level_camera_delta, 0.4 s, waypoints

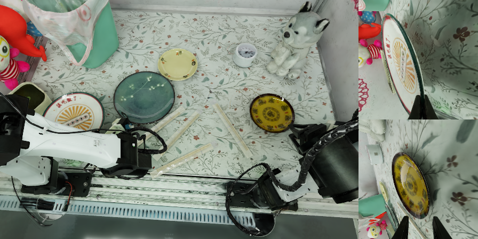R 350 667 271, -34 63 70, 27 77 -57, 30. L -273 647 237, -59 58 55, 42 81 -40, 4. Camera 717, -1 90 43, 100 1 0

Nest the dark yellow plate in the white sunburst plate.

R500500500500500500501 L572465543500554500496
